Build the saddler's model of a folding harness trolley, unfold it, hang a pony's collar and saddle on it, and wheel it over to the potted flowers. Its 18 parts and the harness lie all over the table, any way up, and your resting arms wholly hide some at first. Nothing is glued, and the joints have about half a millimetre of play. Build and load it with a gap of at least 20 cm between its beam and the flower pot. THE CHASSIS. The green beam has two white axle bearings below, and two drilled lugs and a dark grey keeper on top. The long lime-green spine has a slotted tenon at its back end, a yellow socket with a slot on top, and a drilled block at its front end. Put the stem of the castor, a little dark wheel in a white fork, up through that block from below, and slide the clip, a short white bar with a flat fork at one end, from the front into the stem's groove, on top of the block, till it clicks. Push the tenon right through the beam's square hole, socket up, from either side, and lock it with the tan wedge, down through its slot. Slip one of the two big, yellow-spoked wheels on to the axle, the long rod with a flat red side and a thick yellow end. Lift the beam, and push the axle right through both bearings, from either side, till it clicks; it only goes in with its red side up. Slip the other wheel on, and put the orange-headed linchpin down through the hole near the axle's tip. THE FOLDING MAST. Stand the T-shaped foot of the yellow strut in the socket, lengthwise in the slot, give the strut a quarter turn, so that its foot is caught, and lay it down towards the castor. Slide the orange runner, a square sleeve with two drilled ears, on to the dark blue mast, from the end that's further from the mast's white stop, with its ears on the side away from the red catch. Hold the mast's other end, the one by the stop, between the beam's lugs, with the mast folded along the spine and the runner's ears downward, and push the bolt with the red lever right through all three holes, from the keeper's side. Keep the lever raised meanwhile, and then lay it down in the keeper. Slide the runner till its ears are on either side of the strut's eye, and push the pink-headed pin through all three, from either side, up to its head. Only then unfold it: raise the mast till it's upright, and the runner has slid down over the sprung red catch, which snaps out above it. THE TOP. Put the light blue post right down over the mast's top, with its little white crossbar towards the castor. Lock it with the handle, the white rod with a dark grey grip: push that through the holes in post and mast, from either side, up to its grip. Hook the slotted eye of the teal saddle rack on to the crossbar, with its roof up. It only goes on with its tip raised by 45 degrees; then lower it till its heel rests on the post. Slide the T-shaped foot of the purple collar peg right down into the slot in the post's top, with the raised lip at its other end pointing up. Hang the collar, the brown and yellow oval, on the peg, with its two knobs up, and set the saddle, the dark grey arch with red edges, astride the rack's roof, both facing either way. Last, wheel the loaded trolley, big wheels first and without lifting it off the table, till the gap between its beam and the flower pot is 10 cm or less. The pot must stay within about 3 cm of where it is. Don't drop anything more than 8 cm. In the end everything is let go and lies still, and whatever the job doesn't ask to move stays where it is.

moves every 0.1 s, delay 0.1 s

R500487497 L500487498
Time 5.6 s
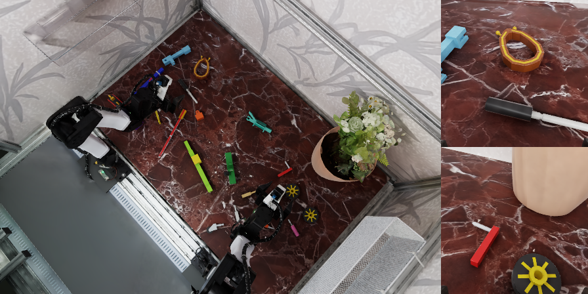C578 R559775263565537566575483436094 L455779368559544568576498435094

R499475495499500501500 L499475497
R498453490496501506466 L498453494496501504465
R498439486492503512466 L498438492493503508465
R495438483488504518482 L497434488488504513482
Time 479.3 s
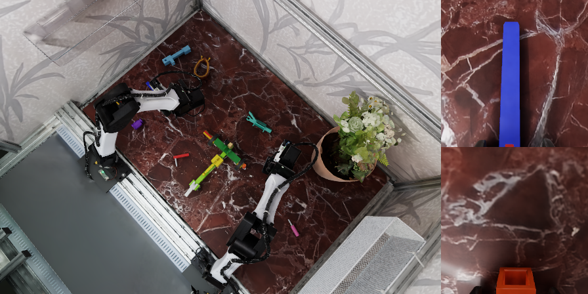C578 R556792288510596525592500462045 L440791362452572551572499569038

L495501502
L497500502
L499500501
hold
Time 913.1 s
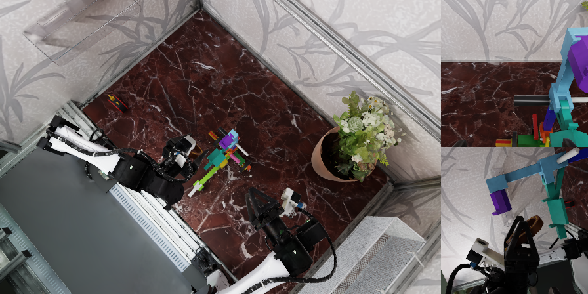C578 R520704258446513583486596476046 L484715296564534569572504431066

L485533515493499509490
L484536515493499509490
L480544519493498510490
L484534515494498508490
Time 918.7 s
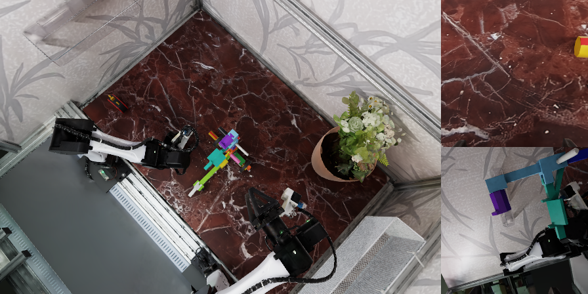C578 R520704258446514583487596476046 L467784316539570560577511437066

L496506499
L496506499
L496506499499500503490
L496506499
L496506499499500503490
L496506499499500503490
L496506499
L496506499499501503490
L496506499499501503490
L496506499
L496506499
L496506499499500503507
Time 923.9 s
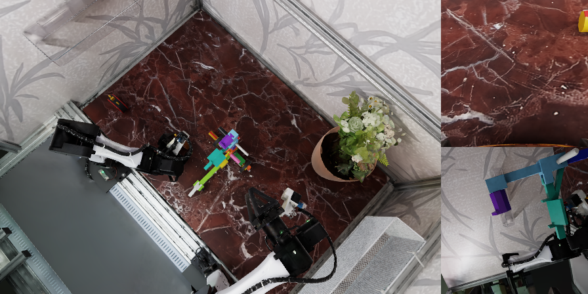C578 R520704258446514583487596476046 L463788314544562565575514436089

L503489499508499482500
L502491499508499483500
L500494500508500485500
L501494499509500485500
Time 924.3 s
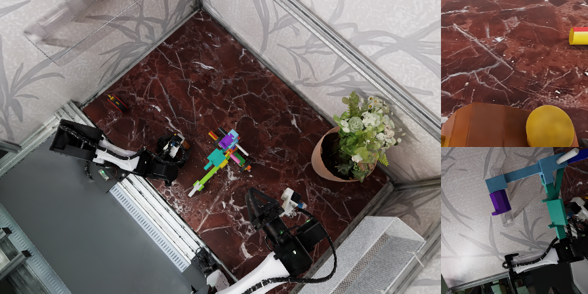C578 R520704258446514583487596476046 L462787313552550569576508436089

L501494499509500485500
L502493499509501484500
L502491499508501484500
L503489499507500484500
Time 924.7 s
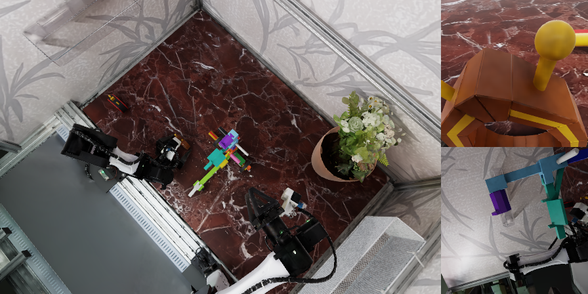C578 R520704258446514583487596476046 L461789313558538572576508435089

L505487498504500486500
L505487499502500489500
L503488500500500492500
L500492500500500495500
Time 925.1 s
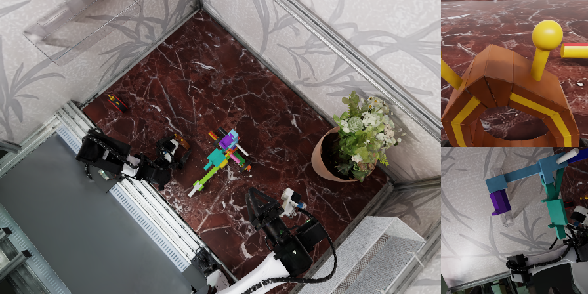C578 R520704258446514583487596476046 L463787313561529574576503435089

L498496500
L498498500
L498499500
hold
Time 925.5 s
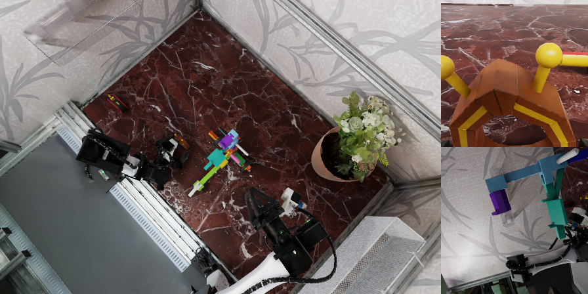C578 R520704258446514583487596476046 L463786313562527574577501436089

hold
hold
hold
hold
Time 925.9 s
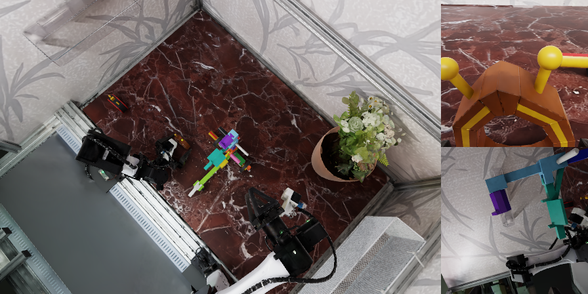C578 R520704258446514583487596476046 L462786313562526574576500435089

L500501502
L501502505
L501501504500499501460
L502501502500500501460
L502500501499500500460
L502500501499500500460
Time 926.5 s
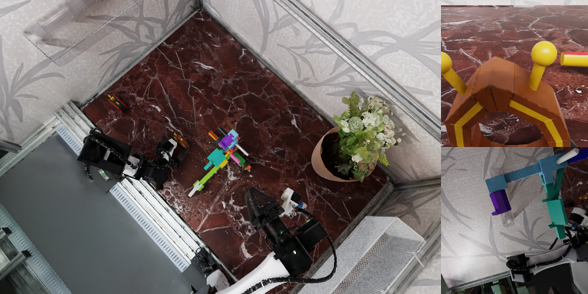C578 R520704258446514583487596476046 L462786313562526574576502435067

L502500501499500500460
L502500501499500500460
L502500501
L502500500
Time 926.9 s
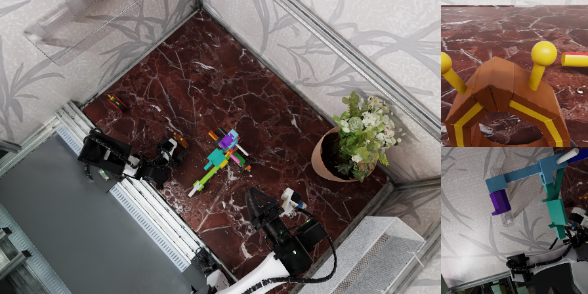C578 R520704258446514583487596476046 L462786313562526574577502436067

L502500499
L502500499
L502500499
L502500499
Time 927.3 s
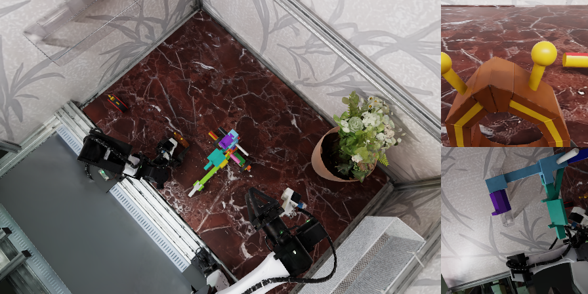C578 R520704258446514583487596476046 L462786314561526574577502436067

hold
hold
hold
L500498499
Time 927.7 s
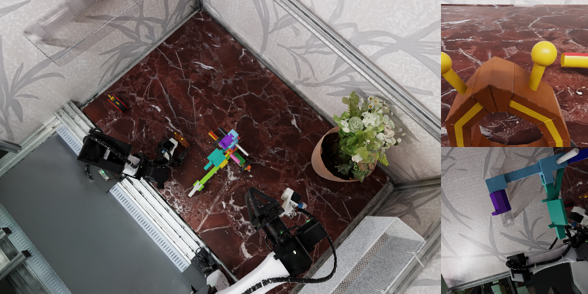C578 R520704258446514583487596476046 L463786314562527574577501436067

L500495500
L500493500
L500491500
L499492501
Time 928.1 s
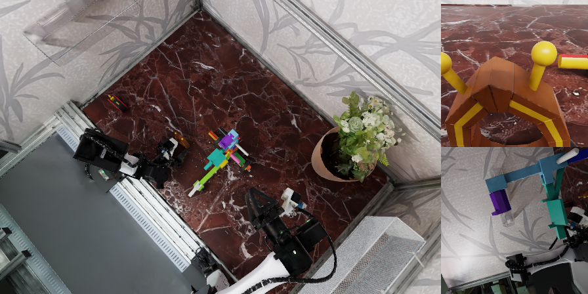C578 R520704258446514583487596476046 L463785313563527573576501435067

L499492501
L499492501
L499491501
L499490501
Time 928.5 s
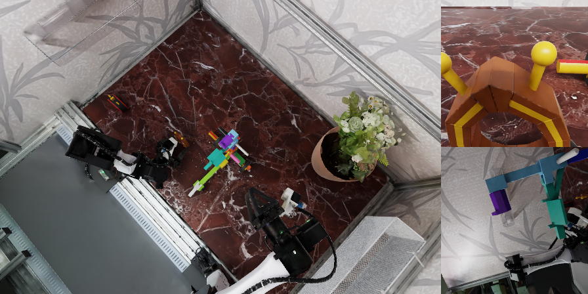C578 R520704258446514583487596476046 L463783313563527573576501435067

L499490502
L498481504
L496472507501500499490
L498455506
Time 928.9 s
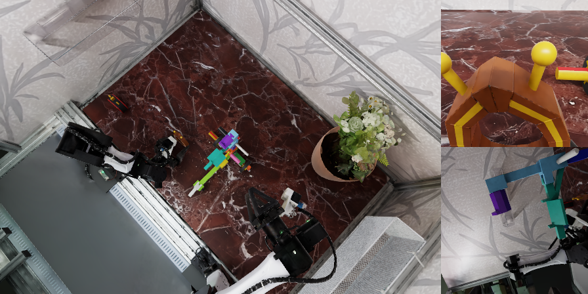C578 R520704258446514583487596476046 L463778314563527573576500435067

L498446503503501501490
L502443496504501504490
L504444491505502506490
L507449485506502509490
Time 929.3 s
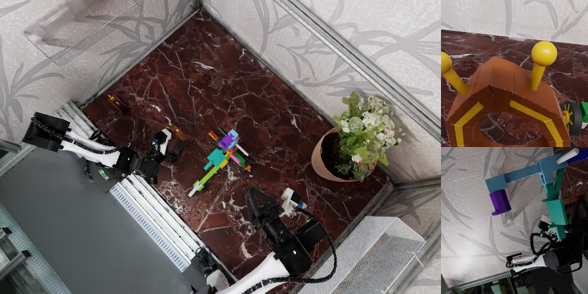C578 R520704258446514583487596476046 L464757314566522572575491434067

L507450482506501509490
L510450479506500508490
L511449479505498505490
L514452476505497504490
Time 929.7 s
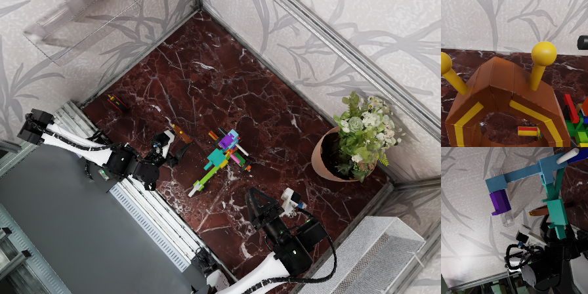C578 R520704258446514583487596476046 L470738306569523568571495430067

L516454474506497503490
L518456470505497502490
L520457469505497501490
L523462466505497500490
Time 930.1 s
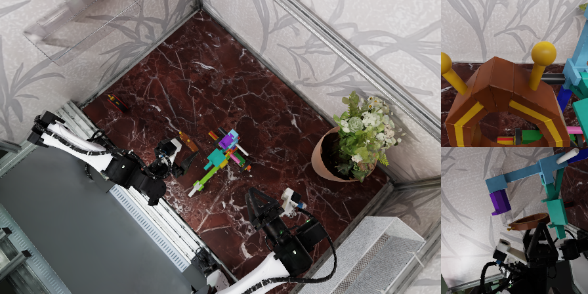C578 R520704258446514583487596476046 L478722295570523567569498428067

L525467466505497500490
L521479473505497500490
L515488482505496499490
L508494490505496499490
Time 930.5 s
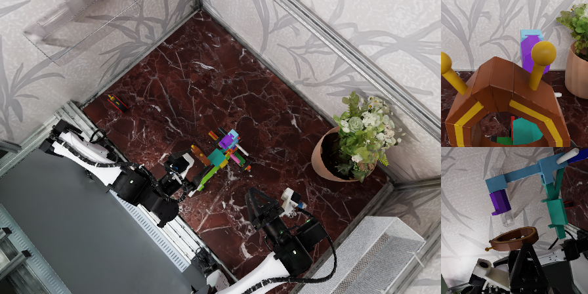C578 R520704258446514583487596476046 L487712283571523566568499427067

L507494492504496498490
L505494494503497497490
L505495498503497497490
L506497500503496497490
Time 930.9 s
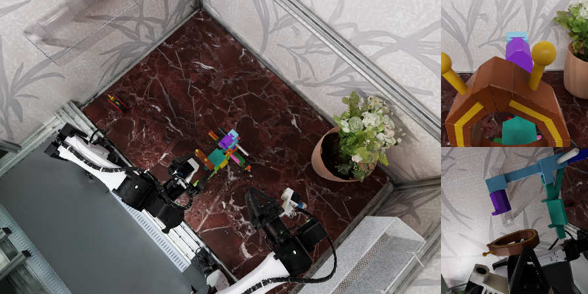C578 R520704258446514583487596476046 L490711281571523567568501427067

L506498500503496497490
L507499501502497497490
L506498502502497497490
L507498504502497496490
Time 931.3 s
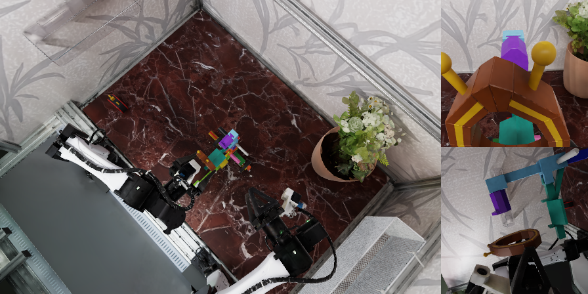C578 R520704258446514583487596476046 L491712280571522567568501427067

L507500505502497497490
L505501504502497498490
L504501503502498498490
L503501501502498498490
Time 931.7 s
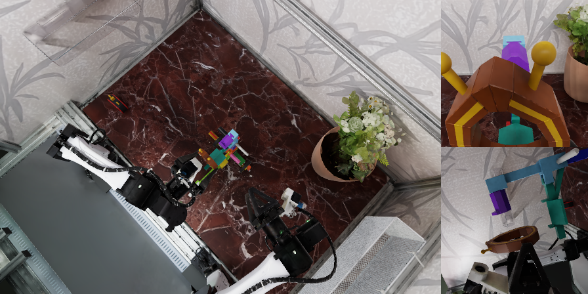C578 R520704258446514583487596476046 L492711282571521567569501428067

L502501501501498498490
L501500501501498498490
L501500501501498498490
L501500501501498498490
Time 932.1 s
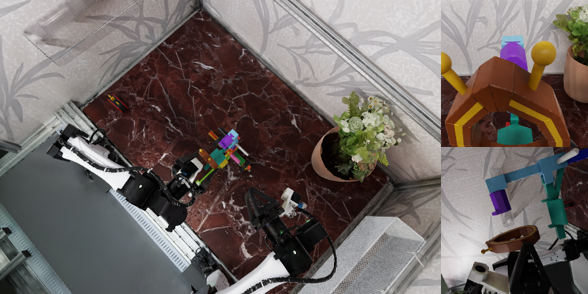C578 R520704258446514583487596476046 L492711281571521567569501427067

hold
hold
hold
L500502501
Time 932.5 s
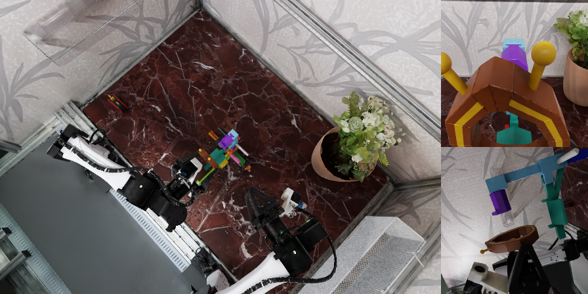C578 R520704258446514583487596476046 L492711282571519568570499428067

L500503500
L501503500
L501502500
L500501499
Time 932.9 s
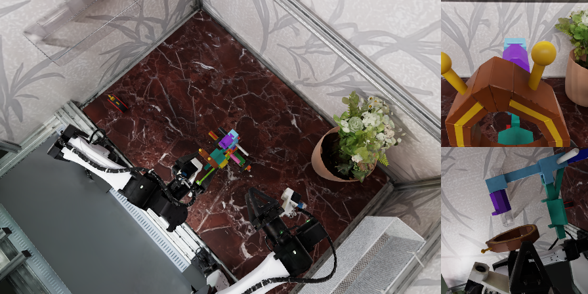C578 R520704258446514583487596476046 L492711282570519569570500429067

L500500499
hold
L504498504502501501490
L508496509504501502490
L511494512505502501490
L511491510504503500490
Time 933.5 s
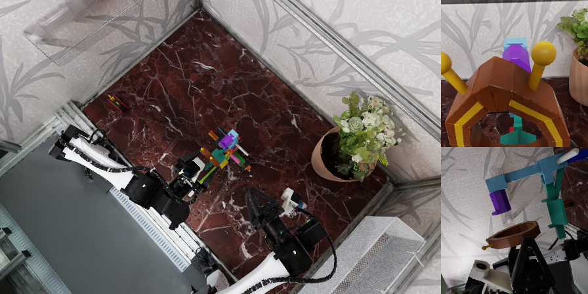C578 R520704258446514583487596476046 L494712284569518570571504430067

L510489506503505499490
L507486501501505498490
L506485501500505497490
L505484502499505497490
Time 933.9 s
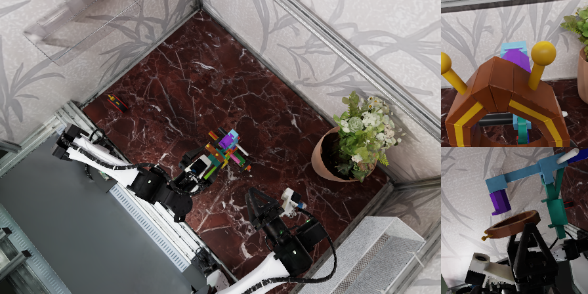C578 R520704258446514583487596476046 L497713287569515571570511430067

L506485504500505497490
L506485505500505498490
L504485503500505497490
L502485501498505497490
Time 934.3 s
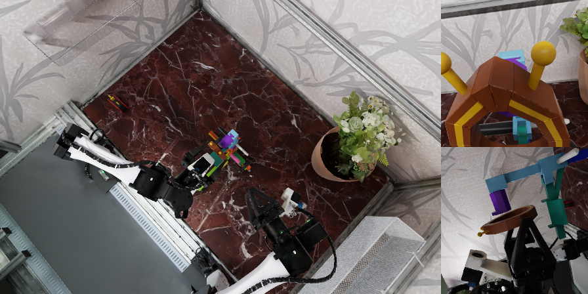C578 R520704258446514583487596476046 L499712289569514571569513429067

L500487499498504496490
L499487498497504496490
L499487498497504496490
L499487498497504496490
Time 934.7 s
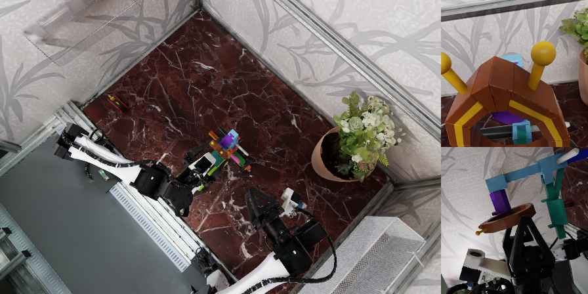C578 R520704258446514583487596476046 L500711289570514570569514429067

L498489499497503496490
L499492499498502497490
L500498499
L501502499
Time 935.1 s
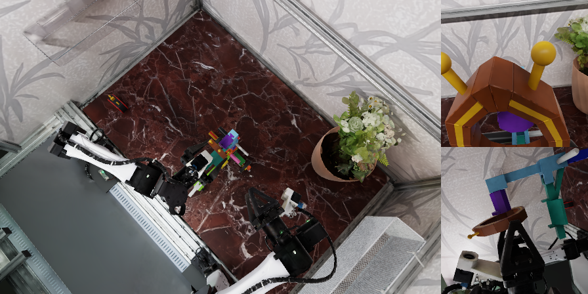C578 R520704258446514583487596476046 L499708289572513568567509427067

L501503499
L501502500
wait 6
L503501502
L506501504500498501490
L509501507
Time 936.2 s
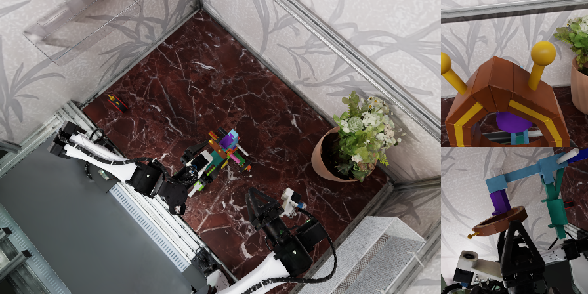C578 R520704258446514583487596476046 L499708289572513568567510426067

L511500507
L512499507
L512497505
L511496503
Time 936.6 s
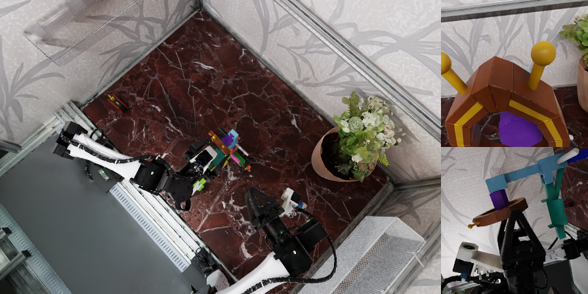C578 R520704258446514583487596476046 L501709292571514569569511428067

L511496502
L511496502
L512495503
L510495502
